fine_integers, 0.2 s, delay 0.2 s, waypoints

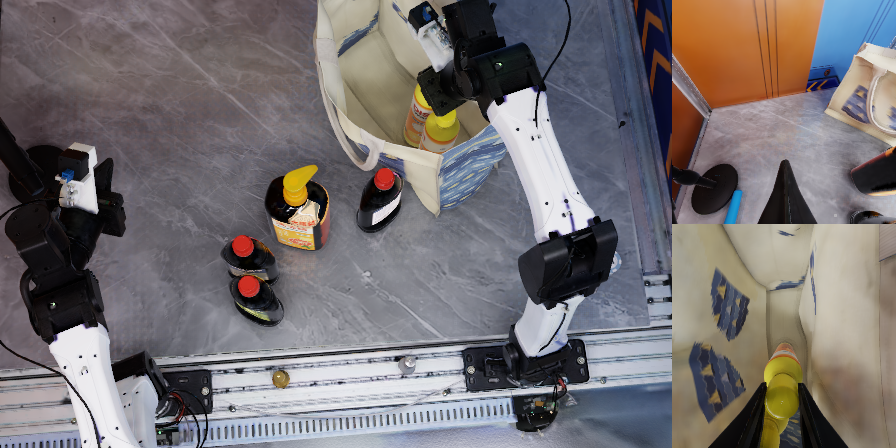R 408 -180 235, 38 21 -90, 48 -88 0, 30. L 304 306 258, 90 -29 -33, -30 -95 1, 0. Camera -112 13 1376, 27 -2 -96, -8 -100 0
40772,-17964,23486,-28710,-7361,-6462,2962,30390,30584,25847,23948,-3576,16999,0

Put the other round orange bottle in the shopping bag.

40800,-17891,23095,-28722,-7303,-6251,4654,30371,30515,25798,23891,-3700,16963,0
